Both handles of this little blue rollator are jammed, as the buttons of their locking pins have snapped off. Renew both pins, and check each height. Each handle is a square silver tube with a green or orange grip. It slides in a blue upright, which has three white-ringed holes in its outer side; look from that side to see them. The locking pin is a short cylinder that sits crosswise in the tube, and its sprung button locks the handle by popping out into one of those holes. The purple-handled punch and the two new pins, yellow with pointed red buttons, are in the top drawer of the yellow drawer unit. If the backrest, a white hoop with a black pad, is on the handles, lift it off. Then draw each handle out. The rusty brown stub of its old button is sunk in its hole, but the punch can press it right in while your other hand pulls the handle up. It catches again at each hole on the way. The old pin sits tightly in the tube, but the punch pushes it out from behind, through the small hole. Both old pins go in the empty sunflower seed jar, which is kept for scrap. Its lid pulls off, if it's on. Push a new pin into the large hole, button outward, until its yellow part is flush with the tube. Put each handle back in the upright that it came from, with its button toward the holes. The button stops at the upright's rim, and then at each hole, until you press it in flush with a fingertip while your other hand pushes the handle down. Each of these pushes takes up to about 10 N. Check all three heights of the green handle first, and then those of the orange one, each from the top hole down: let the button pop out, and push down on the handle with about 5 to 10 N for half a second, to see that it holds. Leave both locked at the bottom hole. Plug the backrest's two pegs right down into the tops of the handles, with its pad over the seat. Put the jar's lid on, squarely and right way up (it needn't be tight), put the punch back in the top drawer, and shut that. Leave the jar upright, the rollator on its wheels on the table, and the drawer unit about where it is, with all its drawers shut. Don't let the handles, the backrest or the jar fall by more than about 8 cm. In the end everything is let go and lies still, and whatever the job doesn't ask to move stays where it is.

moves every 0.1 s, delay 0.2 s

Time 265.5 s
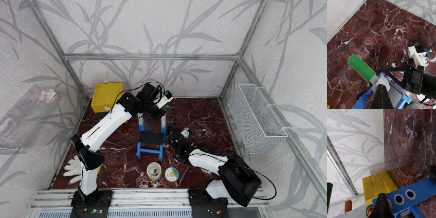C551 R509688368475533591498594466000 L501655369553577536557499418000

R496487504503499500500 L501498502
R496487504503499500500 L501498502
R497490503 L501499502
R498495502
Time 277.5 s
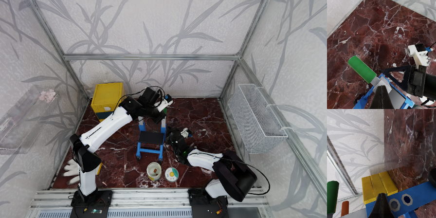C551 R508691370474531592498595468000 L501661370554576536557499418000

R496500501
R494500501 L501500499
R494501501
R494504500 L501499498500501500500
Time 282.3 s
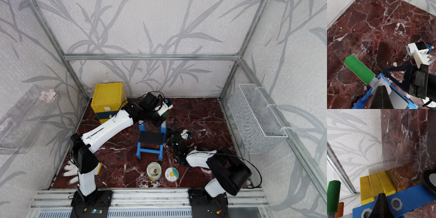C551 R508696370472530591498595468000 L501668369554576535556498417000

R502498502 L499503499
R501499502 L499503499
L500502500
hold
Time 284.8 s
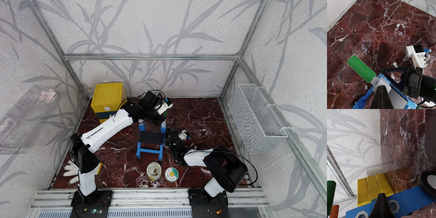C551 R507697370476531592500595468000 L501667369554577535556499417000

R489494498500496504500 L501508500
R489494499500496503500 L499513499500500500500
R489495498500496503500 L497514497499500501500
R489495498500496503500 L497510498
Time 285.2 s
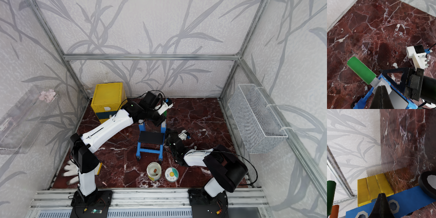C551 R507697370476531592500595468000 L502669370554577535556498417000

R489495499500496503500 L496511497499500502500
R491496498500496503500 L497513498499500501500
R493497498500496502500 L498515498500500501500
R505496498500497501500 L498517499500500500500
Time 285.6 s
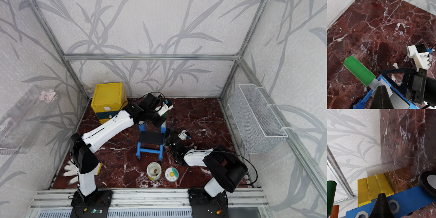C551 R507697370476531592500595468000 L502670370554576535556498417000

R517495497500498501500 L498517499
R519495497 L495520496498499503500
R520499496 L492521494496499504500
R516507496498502497500 L487534489492499509500
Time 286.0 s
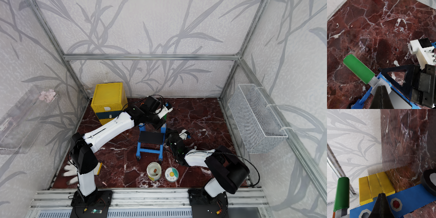C551 R508695370473530592498595468000 L501675369553577534556498417000

R513511496498502497500 L481546483488499513500
R510511497498503496500 L478557480485499516500
R508511497498503497500 L475567477482499519500
R508511498498503497500 L476566478482499519500
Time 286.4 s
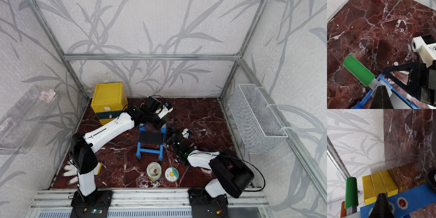C551 R509693370471528591496595469000 L502676370554577535556498417000

R509511499498503497500 L476565478483499519500
R510510499498503497500 L476565478483499519500
R510510499498504497500 L476565479483499519500
R510510499498504497500 L475565479483499519500
R510510499498504497500 L475565479483499519500
R509510499498503497500 L475565479483499519500
R508510498498503497500 L476565479483499519500
R507508498498502497500 L476565479483499519500
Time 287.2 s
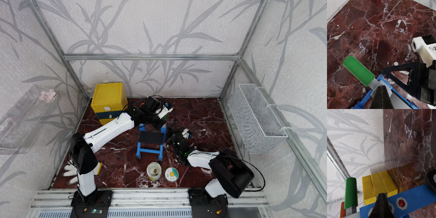C551 R509694370472529592496595469000 L502676370554577535556498417000

R504505499 L476565479483499519500
R502502500 L475565479483499519500
L475565479483499519500
L476565479483499519500
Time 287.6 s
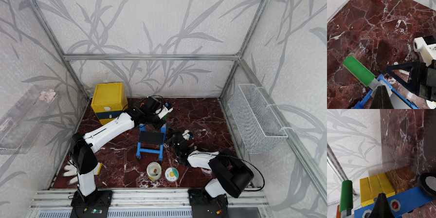C551 R511696369474531592498595468000 L502676370554577535556498417000

R500500500 L500500500500500500500
hold
L499503499
L499504499
L493518494495500506500
L488531489491500510500
L485540485488500513500
L481552482485500516500
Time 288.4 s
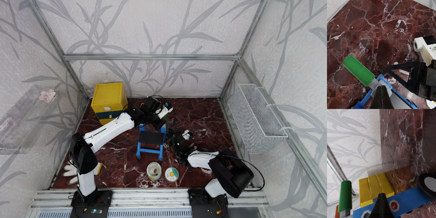C551 R511696369474531591499594467000 L502676370554577535556498417000

L477565479482499519500
L478566479482499519500
L478565479482499519500
L478567479482499519500
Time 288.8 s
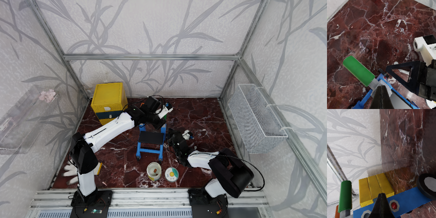C551 R511696369474531591499594467000 L502676370554577535556498417000

L477567479482499519500
L477567480482499519500
L477567480482499519500
L477567479482499519500
L478567479482499519500
L478567479482499519500
L477567479482499519500
L477567480482499519500
L477567480482499519500
L477567479482499519500
L477567479482499519500
L477567479482499519500
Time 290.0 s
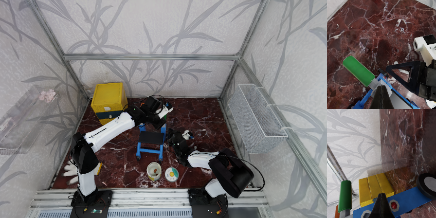C551 R511696369474531591499594467000 L502676370553577534556498417000

L477567479482499519500
L500500500500500500500
hold
L499503499
L499504499
L494518494495500505500
L489532489491500510500
L487537488489500511500
L485544486487500513500
L483552483486500515500
L484551483486500515500
L484551484486500515500
L483551485486499515500
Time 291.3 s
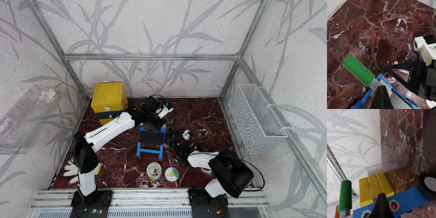C551 R511696369474531591499594467000 L502676370553578534556498417000

L483551485486499514500
L483550485487499514500
L484549486487499513500
L488538489490500510500
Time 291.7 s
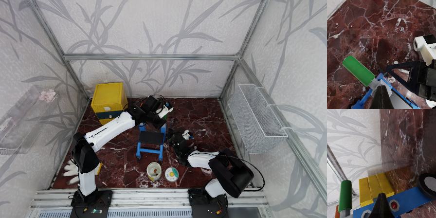C551 R511696369474531591499595467000 L502676370553578534556498417000

L492527493494500507500
L495517495496500504500
L498507497499500501500
R500502499500500499500 L498498498
R500502499499499498500 L499490499499499500500
R503493504501496491500 L491486496498493495500
R506484508503493483500 L483485493496486490500
R508474511504491479500 L474488487494482488500
R506465514506489478500 L470482487495479485500
R501466511505487477500 L469481491495478483500
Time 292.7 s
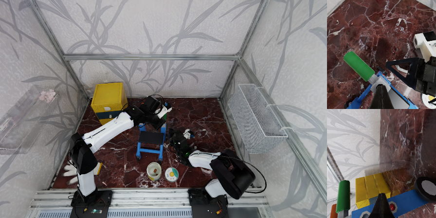C551 R513695370474533591508594468000 L500675368553578534560494420000

R499471508503486475500 L471484494495478482500
R495475505502485475500 L472488496494478482500
R493475504501484475500 L474491497494479482500
R490477502501484476500 L474492498494480482500
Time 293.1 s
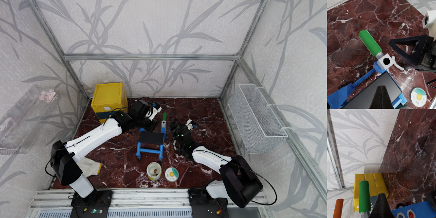C551 R514684374471532590530593477000 L490673363555574540573481434000

R487477501500483477500 L475493498494481482500
R484477498500482477500 L476493499494481482500
R483477497500482478500 L477494500493482482500
R481479496499482478500 L479495500493483482500
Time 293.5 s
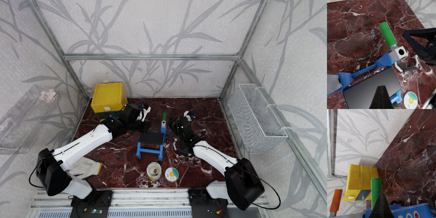C551 R511676376465537586552584485000 L481673361555570546581467452000

R480483495499481479500 L479497500493484482500
R477487493498481479500 L480498500494484482500
R475490491498480479500 L480498500494484481500
R474491490498480479500 L481498502494485481500
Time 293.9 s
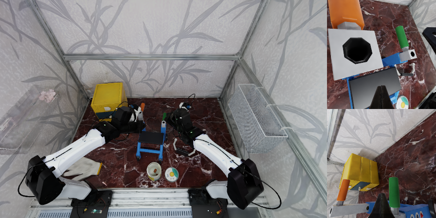C551 R506667377458542581568573497000 L473674361555566551583453470000

R475489490499479479500 L481497503495485481500
R476489490499479480500 L483498503495485481500
R476490489499479480500 L484499503495485481500
R477491488500479480500 L484499504496485481500
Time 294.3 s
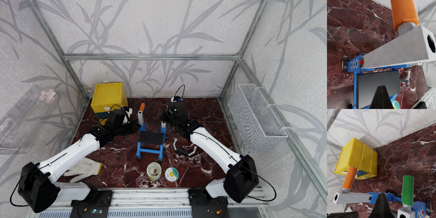C551 R498662376452550572580559512000 L466676362556562556579440488000

R477492487500479481500 L485499505497485481500
R478494488501479481500 L486499506497485480500
R478494489501479481500 L487499507498484480500
R479495489502479481500 L488498509498484479500
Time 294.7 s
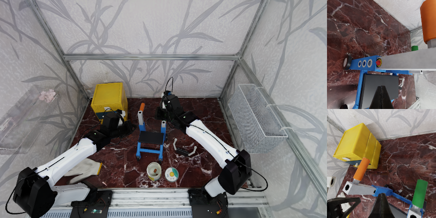C551 R490657374448557563584544530000 L461679363555557561570429504000

R479496489502479482500 L489498510499484479500
R481498490502479482500 L491497512500483478500
R481499491502479482500 L492496513500483478500
R481502491502478482500 L494495515501482477500
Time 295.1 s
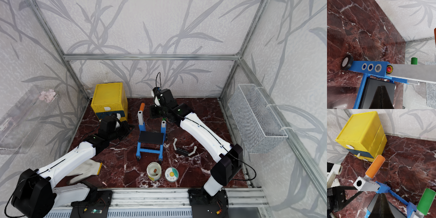C551 R483653373446563555583529548000 L457682365554551567556419518000

R482504490501478483500 L495495517501482477500
R489506490500484487500 L495497513501486482500
R491507490499485488500 L497498511501487483500
R492507490499486489500 L498497510501488484500
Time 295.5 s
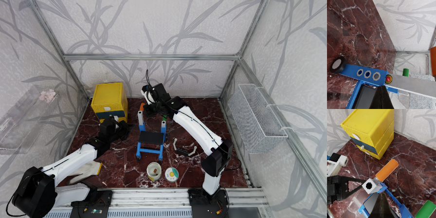C551 R475652373446570547573513567000 L456684368551542575534410527000

R489504492500486490500 L499499509501488484500
R492505492499490493500 L499499506501491488500
R493506491499491494500 L500500503501493490500
R492504493499492495500 L501500503501494490500
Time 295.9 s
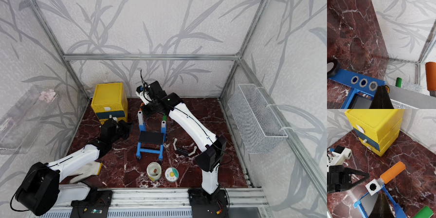C551 R473652373447573543567506574000 L456684371547537580521407530000

R490502495499491495500 L502504502500494490500
R488503495499491495500 L502507501499494490500
R492504494498493496500 L501504500500495492500
R496505492498495497500 L500501499501497494500
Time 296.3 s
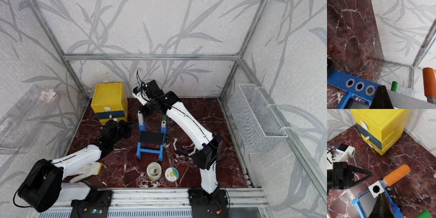C551 R471653373447575540561501579000 L457685373545533583511406532000

R498504493497497498500 L499499499501498496500
R498502494498498499500 L499500498501499497500
R498502494497498499500 L499502497
R498502495497498500500 L499502497
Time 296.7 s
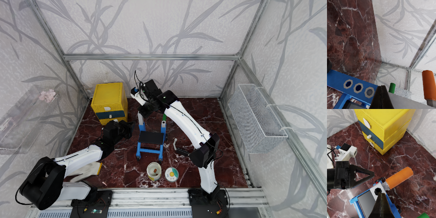C551 R470653372448576538559499581000 L457685374545532584507406532000

R498501495 L499502498
R499502497
R499502498
hold
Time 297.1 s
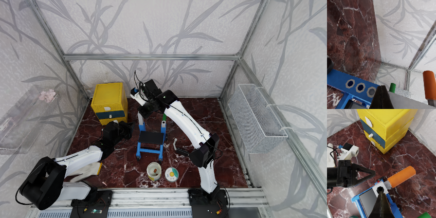C551 R470654371447577536557501582000 L456686373545531584505406532000

hold
hold
hold
R497502503 L503500501500499500500
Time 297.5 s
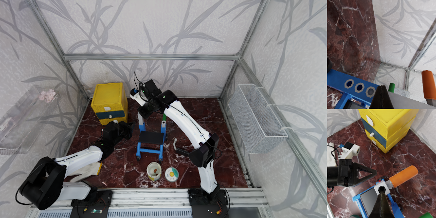C551 R470654371447577535557502582000 L456685373545530584505405532000

R494503505 L504500503
R492504506 L505500504501498500500
R494503505 L503500506
R497501502 L505499506
R499498501 L506499506
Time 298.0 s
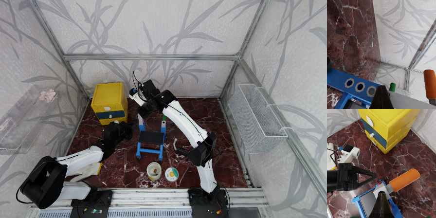C551 R468655372447578535557502582000 L458686373544531584505405532000

R500497501 L508499507500500500500
R500497501 L507497507
R500497501 L505494507
R500497501 L504492506
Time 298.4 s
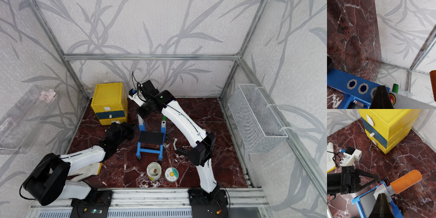C551 R467656372447578534556502583000 L459688373544532584506406533000

R500497501 L503493505
R500497501 L502493505
R500498501 L502493506
R500498501 L502494505
